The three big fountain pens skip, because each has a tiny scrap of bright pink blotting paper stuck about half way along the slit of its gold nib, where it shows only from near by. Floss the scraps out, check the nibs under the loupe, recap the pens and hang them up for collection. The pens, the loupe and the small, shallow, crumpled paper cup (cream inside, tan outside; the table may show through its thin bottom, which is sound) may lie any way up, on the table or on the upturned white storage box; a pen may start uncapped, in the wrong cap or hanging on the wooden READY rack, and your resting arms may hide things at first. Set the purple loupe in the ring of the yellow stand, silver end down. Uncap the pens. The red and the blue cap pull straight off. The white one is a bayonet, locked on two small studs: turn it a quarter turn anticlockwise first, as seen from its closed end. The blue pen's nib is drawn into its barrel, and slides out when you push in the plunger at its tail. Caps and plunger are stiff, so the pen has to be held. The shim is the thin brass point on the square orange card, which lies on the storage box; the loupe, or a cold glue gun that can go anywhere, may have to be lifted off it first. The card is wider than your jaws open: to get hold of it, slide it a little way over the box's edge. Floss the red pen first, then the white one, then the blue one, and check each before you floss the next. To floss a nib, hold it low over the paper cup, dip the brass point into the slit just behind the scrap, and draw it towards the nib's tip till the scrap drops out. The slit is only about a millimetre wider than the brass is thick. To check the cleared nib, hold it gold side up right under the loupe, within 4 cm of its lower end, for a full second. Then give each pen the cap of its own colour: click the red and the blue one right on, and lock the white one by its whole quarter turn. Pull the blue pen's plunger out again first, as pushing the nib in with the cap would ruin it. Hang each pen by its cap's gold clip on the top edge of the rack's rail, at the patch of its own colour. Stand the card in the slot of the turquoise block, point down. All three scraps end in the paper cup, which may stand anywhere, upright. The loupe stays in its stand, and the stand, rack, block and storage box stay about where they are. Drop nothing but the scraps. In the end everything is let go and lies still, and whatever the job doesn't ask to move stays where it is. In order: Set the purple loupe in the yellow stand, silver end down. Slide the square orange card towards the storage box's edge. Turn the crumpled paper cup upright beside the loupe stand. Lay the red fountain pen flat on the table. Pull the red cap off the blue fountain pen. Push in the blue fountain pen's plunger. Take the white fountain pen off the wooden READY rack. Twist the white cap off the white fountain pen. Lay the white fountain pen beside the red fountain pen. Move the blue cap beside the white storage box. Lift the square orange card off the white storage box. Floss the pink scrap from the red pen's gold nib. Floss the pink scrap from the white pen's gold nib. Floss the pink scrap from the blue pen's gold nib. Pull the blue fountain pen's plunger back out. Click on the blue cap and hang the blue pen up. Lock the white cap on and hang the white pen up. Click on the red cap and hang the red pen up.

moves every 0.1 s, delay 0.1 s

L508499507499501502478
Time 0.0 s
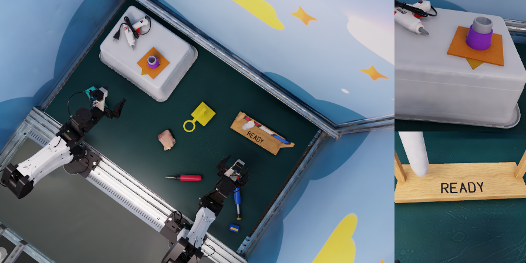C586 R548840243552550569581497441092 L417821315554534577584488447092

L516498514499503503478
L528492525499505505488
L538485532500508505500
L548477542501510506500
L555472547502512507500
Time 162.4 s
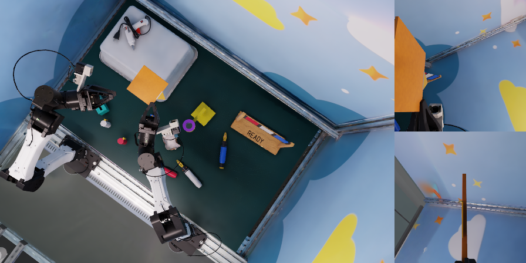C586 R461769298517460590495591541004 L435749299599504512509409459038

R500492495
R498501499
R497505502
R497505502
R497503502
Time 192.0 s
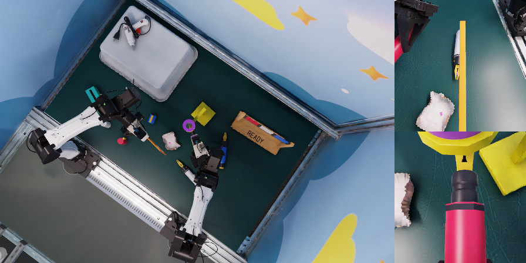C586 R503841261475578557593503538026 L452813267559558444432497427004

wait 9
R502501494
R504502488
R510504474
R513506461
R504503453501494500490
R491499453502487500490
R465497454502474501490
R446497454501465502490
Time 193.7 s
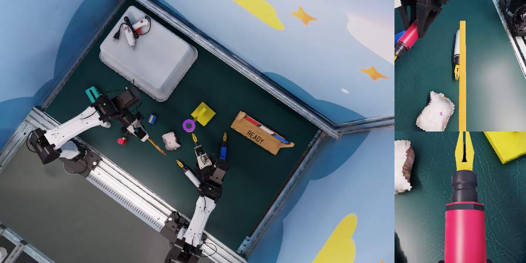C586 R506843249474579556591501540026 L452813267559558444432497427004

R435506454499460502490
R431515453499459503490
R433529453498460503490
R439537455499463503490
R448540462500468503490
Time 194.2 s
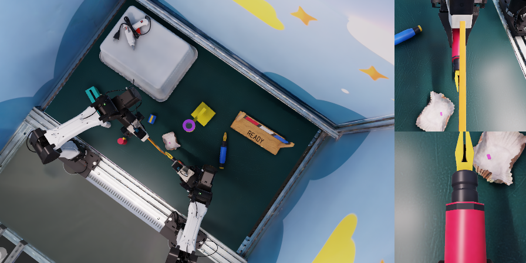C586 R484848234453580538564501577026 L452813267559558444432497427004

R457541470501473503490
R474536482502482503490
R486530491503490503490
R494520498504495503490
R496514499503497503490
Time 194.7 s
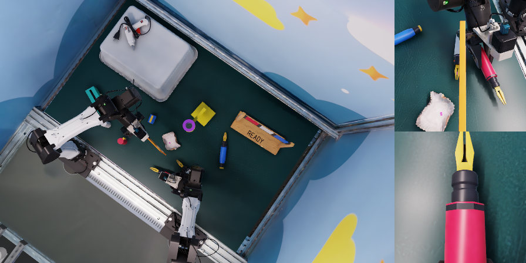C586 R472863225444580522541504591026 L452813267559558444432497427004

R496508497502498503490
R495505494501498503490
R495504492499499504490
R494503490498499504490
R494503489498499504490
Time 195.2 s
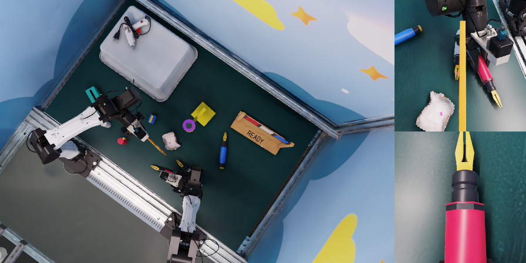C586 R473865228445580525540499592026 L452813267559558444432497427004

R494503489497499504490
R494503488497499504490
R495501491498499503490
R497501493498499502524
R498500495499499501524
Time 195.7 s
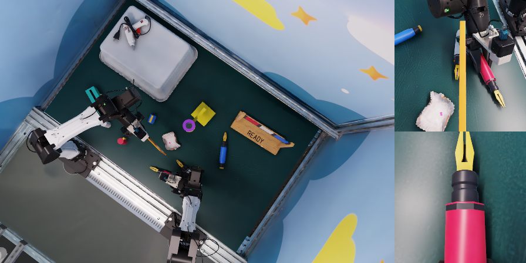C586 R471866226443578524540501592027 L452813267559558444432497427004

R500500497499499501521
R500500498
hold
hold
hold
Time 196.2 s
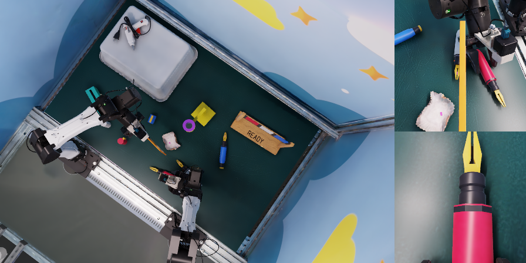C586 R471866225441578522538502592048 L452813267559558444432497427004

hold
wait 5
R502495501
R502490500
R504481501
R505474501
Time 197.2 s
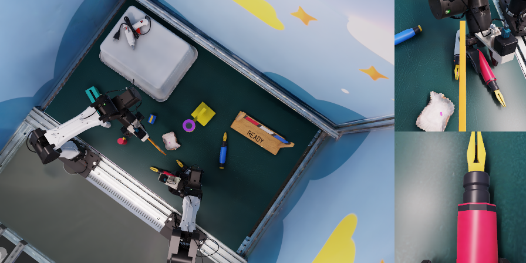C586 R471865224441578521538504592048 L452813267559558444432497427004

R511466500502503500500
R516463495502505501500
R531465489503512504507
R543467484504517508507
R551481480505520510500
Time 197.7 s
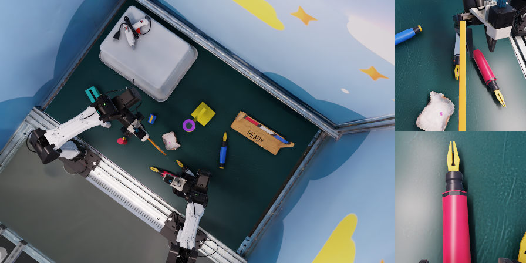C586 R482852224444576534551500586055 L452813267559558444432497427004

R550492479506519511500
R541505481507515510500
R534515485508512509500
R524516489508508507500
R519515491507507505500
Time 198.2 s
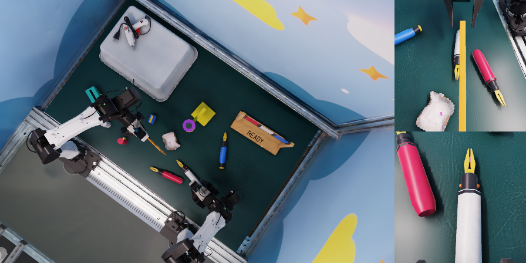C586 R502854218448568552573503569055 L452813267559558444432497427004

R510508496506503502500
R503503499505501501500
R497500500504499501500
R495499500
R495500499
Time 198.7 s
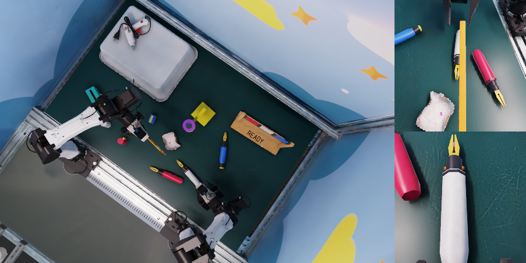C586 R507857217449564558575501566055 L452813267559558444432497427004

R495500499
R496500499
R497500499
R498500499
hold
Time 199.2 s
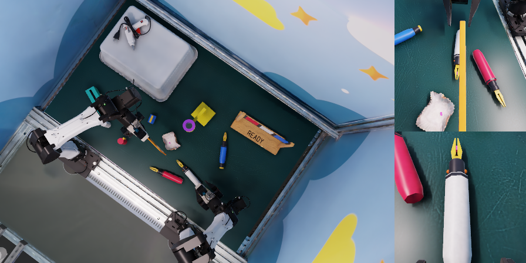C586 R506857217448562558575501566055 L452813267559558444432497427004

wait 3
R497503501
R494505503499499500500
R489511509
R486515514500498499500
R486518518
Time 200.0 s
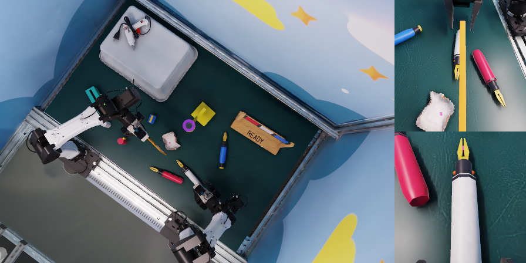C586 R501860217445562556573503568055 L452813267559558443432497427004

R490518521
R497514520501503498500
R501509519502503497500
R505504516502503497500
R504502512502503498500
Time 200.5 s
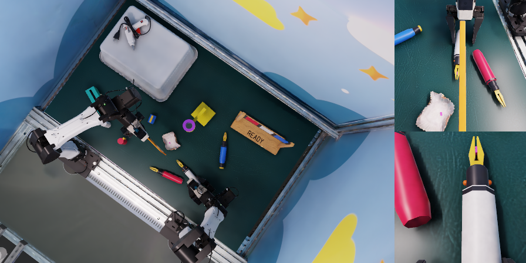C586 R496865221445563555573504569055 L452813267559558443432497427004

R504501508502502498500
R503501506
R502500505
R502500504
R501499503
